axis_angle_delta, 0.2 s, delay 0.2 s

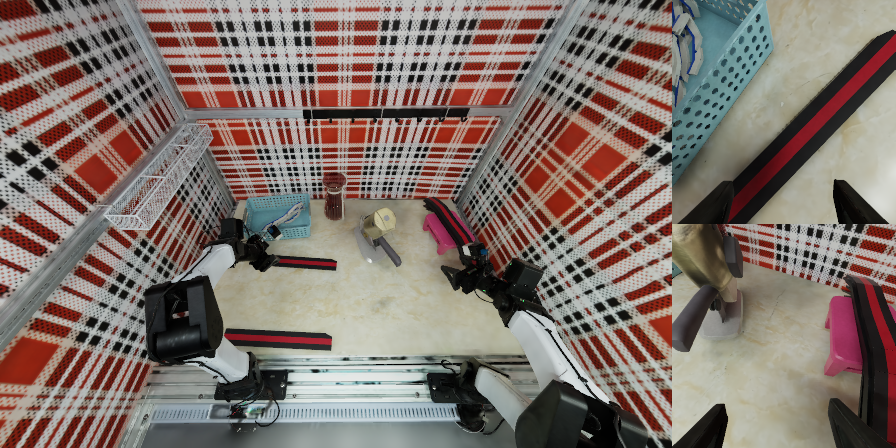R 315 -318 164, 81 38 -45, 44 -90 4, 72. L 391 307 100, 48 -38 -79, -74 -66 -13, 69. Camera -43 58 798, 64 1 -77, 1 -100 0

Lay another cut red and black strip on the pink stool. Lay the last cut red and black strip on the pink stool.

right position: -1.4 5.5 -0.4; rotation: -0.21 0.87 0.44 6.4; gripper: 7.2
left position: -0.2 -1.9 -1.4; rotation: 0.07 0.30 -0.95 13.1; gripper: 7.0
